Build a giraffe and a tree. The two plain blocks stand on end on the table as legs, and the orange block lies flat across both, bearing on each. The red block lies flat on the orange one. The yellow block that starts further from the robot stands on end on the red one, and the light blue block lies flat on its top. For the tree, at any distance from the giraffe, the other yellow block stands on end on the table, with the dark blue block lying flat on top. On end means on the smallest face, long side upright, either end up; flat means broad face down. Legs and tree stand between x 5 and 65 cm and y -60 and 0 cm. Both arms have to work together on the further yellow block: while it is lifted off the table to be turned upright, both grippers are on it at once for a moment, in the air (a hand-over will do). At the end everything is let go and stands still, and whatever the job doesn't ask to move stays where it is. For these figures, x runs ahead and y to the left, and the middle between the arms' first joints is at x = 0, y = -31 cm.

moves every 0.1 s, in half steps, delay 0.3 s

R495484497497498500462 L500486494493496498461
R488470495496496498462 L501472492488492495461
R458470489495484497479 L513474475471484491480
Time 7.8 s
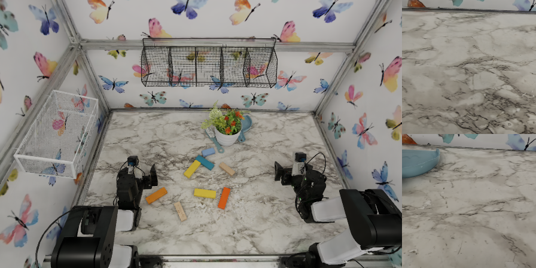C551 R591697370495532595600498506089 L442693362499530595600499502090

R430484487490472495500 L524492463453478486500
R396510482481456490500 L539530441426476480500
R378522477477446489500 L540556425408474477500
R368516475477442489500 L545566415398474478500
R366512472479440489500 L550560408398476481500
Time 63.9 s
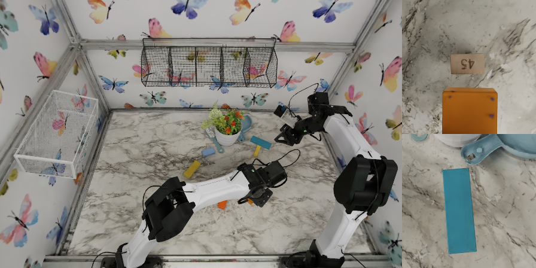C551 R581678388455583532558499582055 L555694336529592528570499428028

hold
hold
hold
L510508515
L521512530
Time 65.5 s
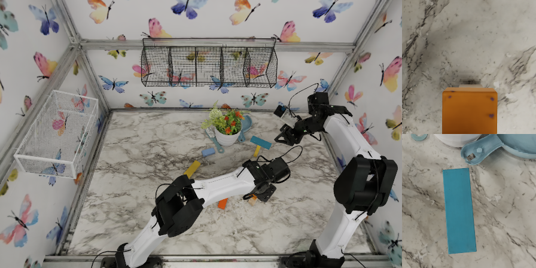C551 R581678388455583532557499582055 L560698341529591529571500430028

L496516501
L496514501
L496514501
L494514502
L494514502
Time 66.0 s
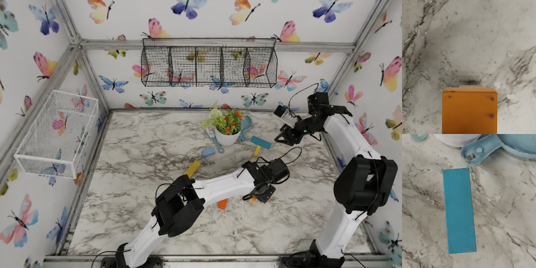C551 R581678388455583532557499582055 L560699341529591529571500430028

L496510501499500501527
L494508500499500501527
L495510497497500503524
L499504499
hold
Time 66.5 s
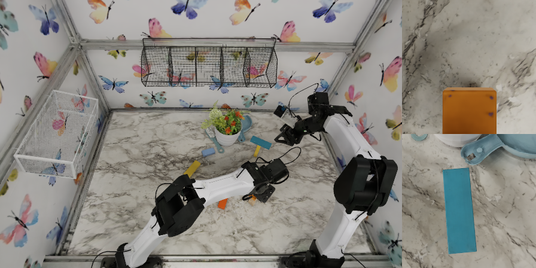C551 R581678388455583532557499582055 L560700342529591530571500430041

L503496500
L503496500
L500486494
L498476489500502500500
L493454483
L490430480
L468408497499502499500
L445392514
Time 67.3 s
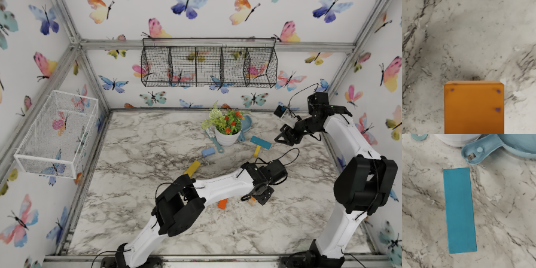C551 R581678388455583532557499582055 L558702341527592528571500430054

R495486494494506500500 L420390533497502497500
R490472485489510499500 L401398548496500498500
R477474465476526494500 L382422554494500502500
R462478451468542491500 L376438553493502507500
R444490427460556485500 L368466553491502508500
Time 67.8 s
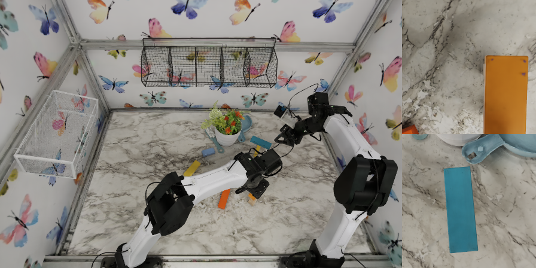C551 R581678388455584531558501581055 L550691345526593526571499430054

R439490413459568480500 L363488554490502509500
R439496407462576475500 L366512554491500508500
R442502410469582471500 L375524557494500505500
R443512414479586470500 L390534554497502503500
R441514418489588467500 L406536559501502501500
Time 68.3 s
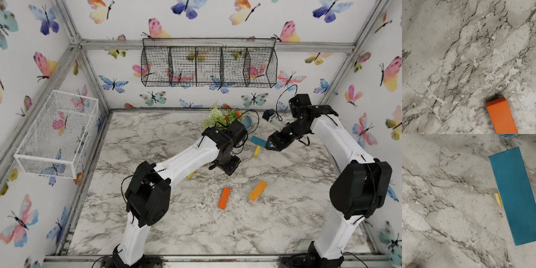C551 R567679374470594517577513562055 L521687363519596521576499435054

R439516425505588469500 L427540556503500500500
R436514431515588471500 L440550553503500500500
R439518437527584476500 L460556536499500501500
R437516447538582482500 L473558521497498503500
R441520454546574489500 L490542506497498500500
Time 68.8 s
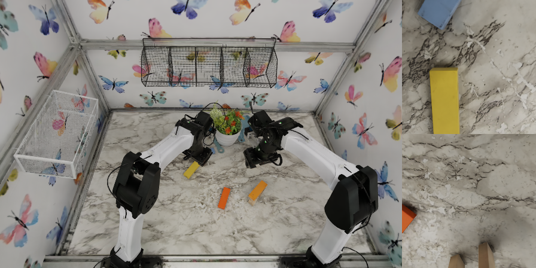C551 R551686357495599511596502529055 L500696374515597519579500439054

R441520461550570493500 L497530500497500500500
R442526468552564499500 L500518497
R441534472554560503500 L501510499
R446548475553552506500 L500506497
R447550480553546512500 L499504496
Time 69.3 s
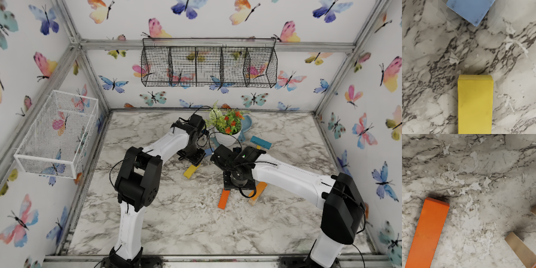C551 R535693341513596525599488493055 L495705378512598517581500441054

R461540495547536514500 L499504496
R468530507542526514500 L500504494
R485518513532518509500 L500504494
R498514515524510503500 L502502496
R503506516517508501500
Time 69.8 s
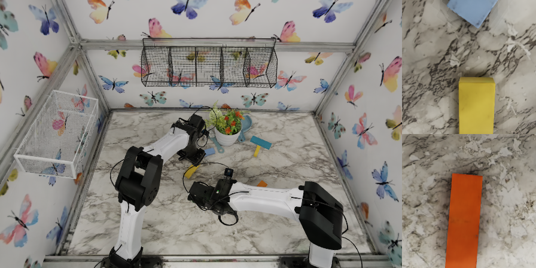C551 R524705331519589542595494470055 L495705378512598517580500441054

R503498516513504499500
R500494516513504499500
R502492514511502498500
R503492513510502496500
R505494512510502496500
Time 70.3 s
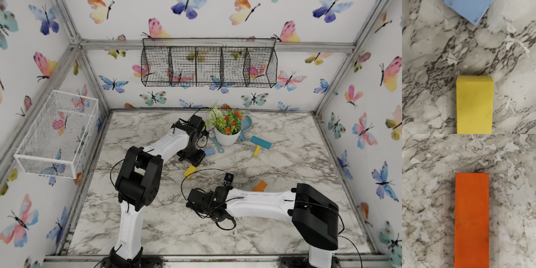C551 R523708331518586547594499465055 L495706377513598516580500441054

R504494510509502498500
R501496507506502498500
R501498504
hold
hold
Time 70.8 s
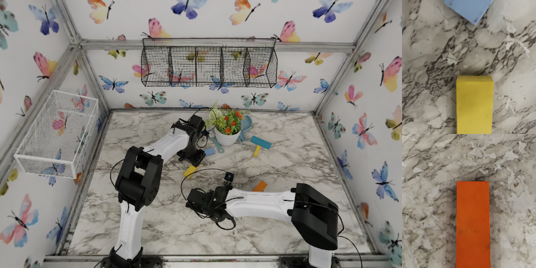C551 R524708333520584550593500464055 L495706377513598516580500441054

R497496500
R497496500
R499496499
R497496500
R499496499
R499496499
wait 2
R498518513501498504500
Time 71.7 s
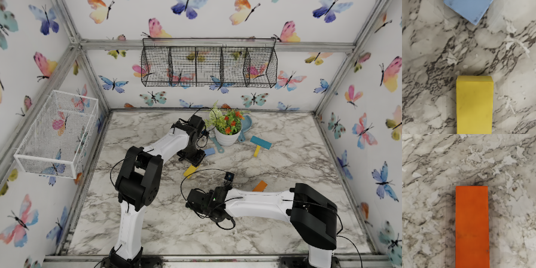C551 R524708333521584551593499464055 L495706377513598516580500441054

R497536527502498506500
R502550533
R511558533
R514554531
R511544525
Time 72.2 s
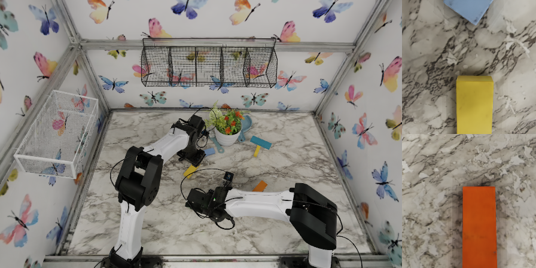C551 R523709334518583552593502464055 L495706377513598516580500441054

R509536519499498499500
R509532513
R512530508
R515526505497500497500
R515522502
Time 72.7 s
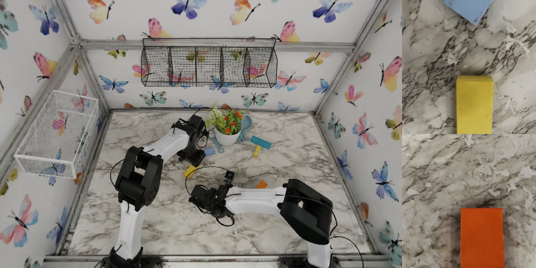C551 R525716339519583552593502464055 L495706377513598516580500441054

R513520502
R511518501
R511518501
R511518501
R511518501
R510516499
R507510499
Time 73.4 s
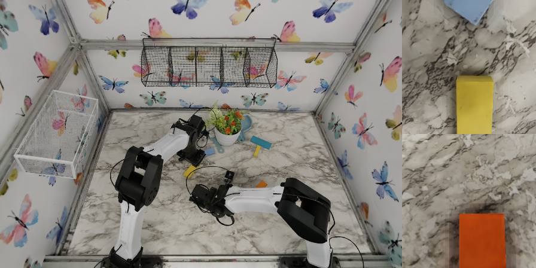C551 R525717340519583552593502463055 L495706377513598516580500441054

R501504499499498499460
R499500499500500500460
R499500499500500500463
R499500499500500500473
R499500499500500500473
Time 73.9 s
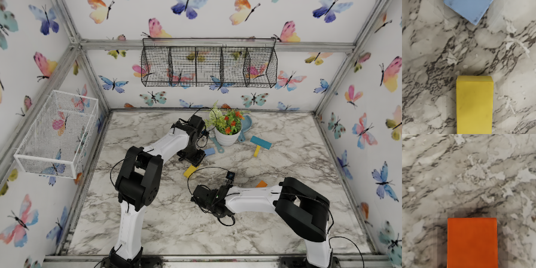C551 R527719340520583552593500464028 L495706377513598516580500441054

R499500499500500500473
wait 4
R500482500
R504466499
R509432498499508501490
R510398496501514504490
R519366494504524507490
R536352489505532509490
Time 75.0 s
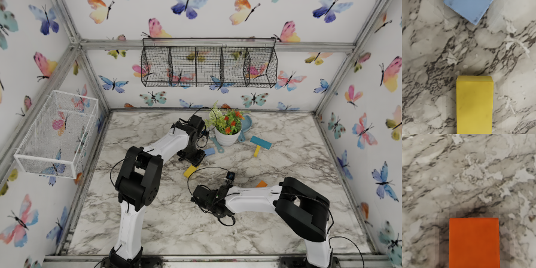C551 R528719340523583550593497464028 L495706377513598516580500441054

R556356482501536504490
R569364476500536500490
R585378473497538497490
R598388466497538497490
R605432468499534499490
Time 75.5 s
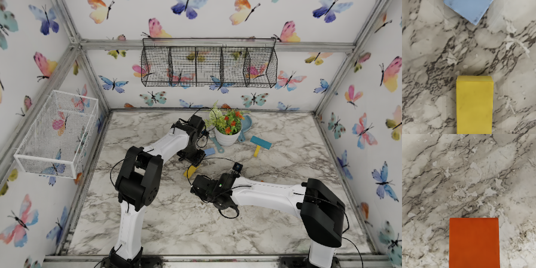C551 R530698339525584549587502451028 L495706377513598516580500441054

R602472471500530500490
R582508481500524500490
R559528491499518499490
R534520499500512500490
R520510504500510503490
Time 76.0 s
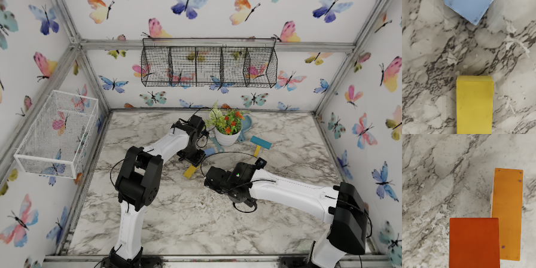C551 R546686335535584542576501435028 L495706377513598516580500441054

R511500504501506504490
R508496501503504503490
R507496499
R507494499
R507492499
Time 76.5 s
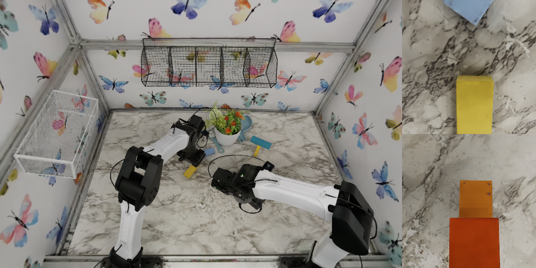C551 R552690335540583538572498430028 L495706377513598516580500441054

R507492499
R506492498
R504492499
R504492499
R503494500
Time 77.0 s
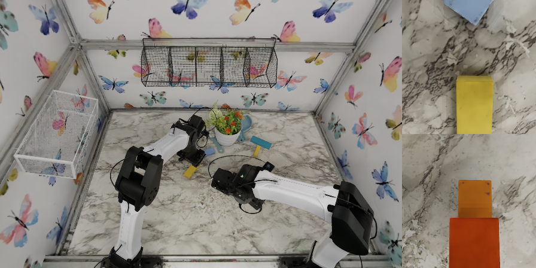C551 R552691335540583538572498430028 L495706377513598516580500441054

R503496500
hold
hold
R510502515500498500490
R518506529500494500490
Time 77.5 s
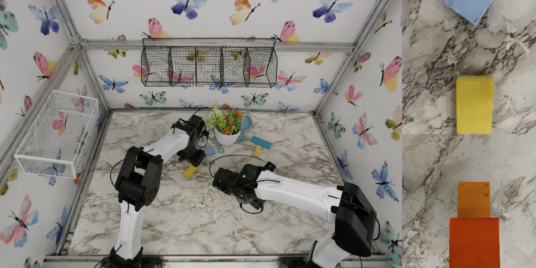C551 R552690335539584539571500430028 L495706377513598516580500441054

R523510535
R518510538501494501490
R507514529504494502490
R501518523504496502490
R496518514 L511522509501500499500
R492516512 L522542516503500497500
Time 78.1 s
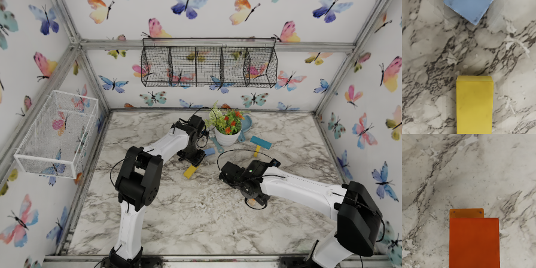C551 R558691339540584537570499428028 L495706377513598516580500441054

R491514511 L524556519
R492514509 L522572516
R495514507 L515572508
R497512505501498499490 L511562506
R495510507 L507548505499500501500
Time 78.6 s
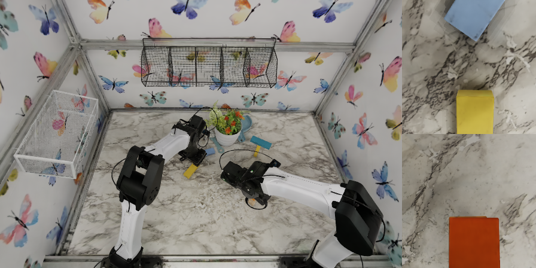C551 R558695340539584537570500428028 L497708380514597519580500440054

R494506508 L508542503
R494506508 L504542499
R494506508 L503542495494500502500
R494506508 L502538496493500504500
R497506508 L502534496494500502500
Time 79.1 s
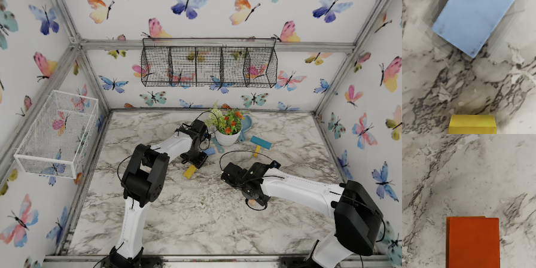C551 R559696339539584537570499428028 L498714381514597519580500440054

R498506507 L503528497
R498504504 L504522499
R500506503 L504520499
R500508500 L504520499
R500508500 L503518500
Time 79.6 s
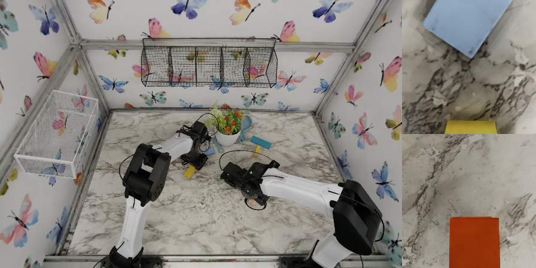C551 R558696340539584538570500429028 L498717380514597518580500440054

R501506499 L503512500
R501504499499500499528 L503504503500500500460
R503502497499500499528 L503502503500500500460
R503502497499500499524 L500502503501500501464
R503502497 L497502503501498501472
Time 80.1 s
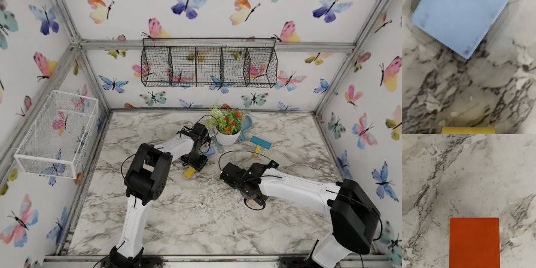C551 R558697341539584539570500429030 L498719379514598516580498440036

R503502497 L497502503501498501472
R503502497 L497502503501500501472
R503502497
hold
hold
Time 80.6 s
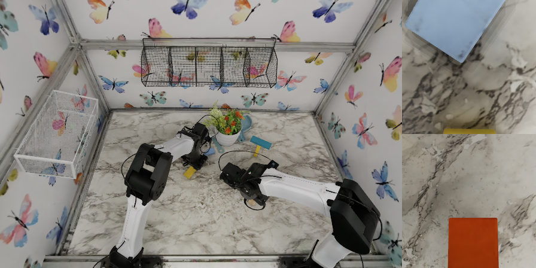C551 R558697341539584539570500429054 L499719379514598516580498440030

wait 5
L500486500500498500490
L500470497499498499490
L504450502499488487490
L508432503502478475490
R496490496 L515422505503466458490
R494478490 L519410510506456444490
R485458484503500503500 L519406513510450435490
R478440484504502507500 L525408516510448433490
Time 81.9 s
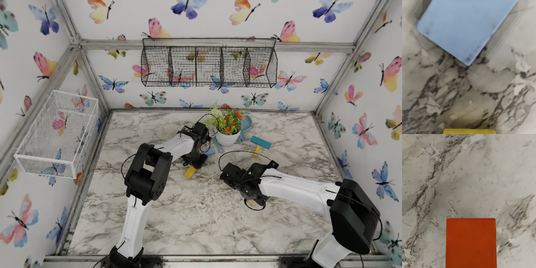C551 R558697341539584538570500429054 L499718380515597517583497444030

R467428487514502525500 L530408516510448427490
R462420488523502538500 L532404518510446424490
R457418493529500551500 L527398519512444420490
R446420500532500560500 L526392523515442420490
R434438519533498564530 L527390524516442419490
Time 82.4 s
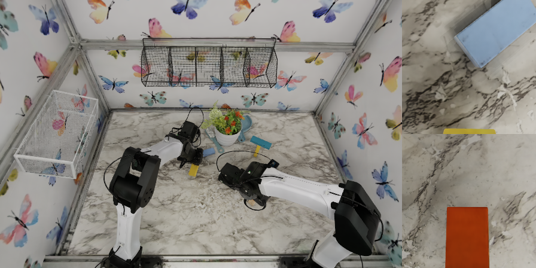C551 R556690338536584541571504429054 L498710381538587530592469475030

R423448536533498567530 L527388524516444419490
R413460553535496570516 L523390523516444419490
R407462564538496573500 L520390522518444420490
R401458569542496578500 L516390521518444420490
R396446573546496582500 L513390521519442422490
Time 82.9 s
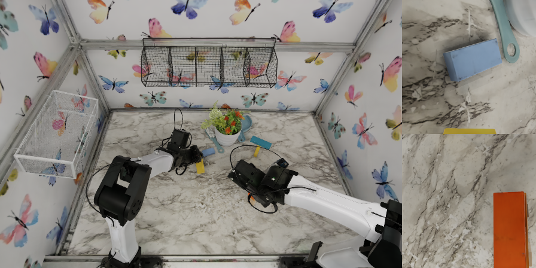C551 R550680340513582556566535433083 L499703381551570549580440504030

R388436572550494587500 L512388519519442422490
R384428571554494591500 L510384518522442422490
R387430568555492593500 L509386522522444425490
R391432567555492593500 L508388525523446426490
R405442565550492584500 L509406522519456437490
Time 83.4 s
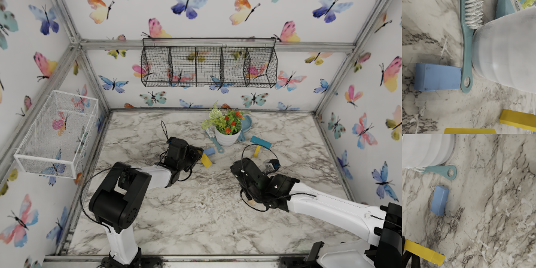C551 R536681351483567573545571445084 L500697382550547573542413527029

R418440562546492579500 L507432517516464449490
R436436554541492568500 L508464509509478465490
R449434545535492557500 L510486502504488478490
R461440532526494544500 L507482499502496485490
R473452521519494534500 L506476498505500488490
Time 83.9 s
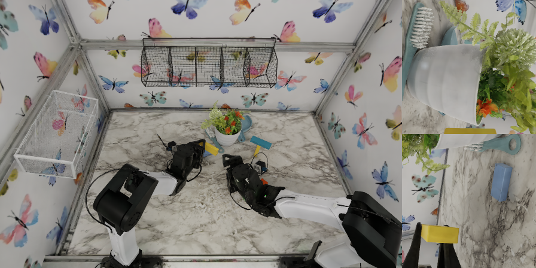C551 R525684361464541584517591462084 L502688385539526588507404526029

R478458511515494526500 L504472496505502490490
R481462506513494521500 L506472498506502492490
R480462504512494519500 L504474496505502493490
R480460502510494518500 L504476496505502493490
R480464502509492516500 L506476495506502495490
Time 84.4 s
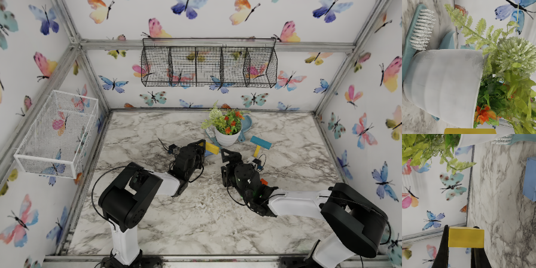C551 R523683365461532586507595468084 L502689385537526589503404527029

R480466502509492516500 L504478496506502495490
R483468502509494513500 L504480496504502496490
R489474502508496512500 L503482497
R493482501504498507500 L501486499
R496490501 L501494499
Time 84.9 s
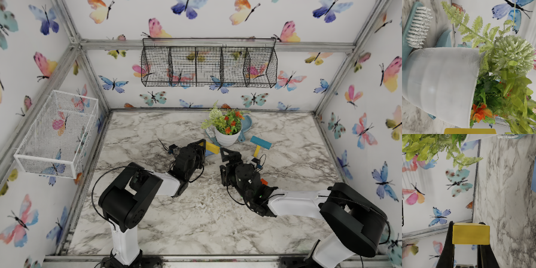C551 R522681365458528586504595470084 L503688385538524589501403526029

R499496501
hold
hold
hold
hold
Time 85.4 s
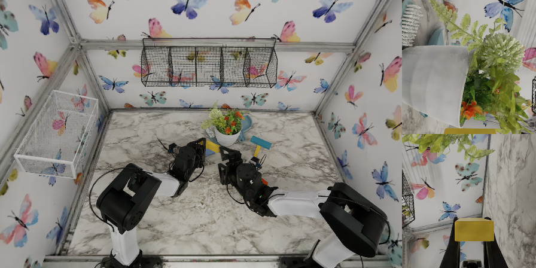C551 R521679365456525586500596473084 L503685385538522590500403524029

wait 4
R484502522503498503500
R468506542504496504500
R461518556
R463524554
R473518542
R482510534503498500500
R489504523
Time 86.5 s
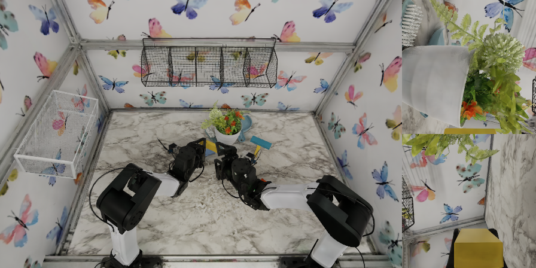C551 R516681373456524586499596472084 L503685385538522590500403524029

R490502519
R492508515
R494510511
R495510507502500496470
R496508504502500496470
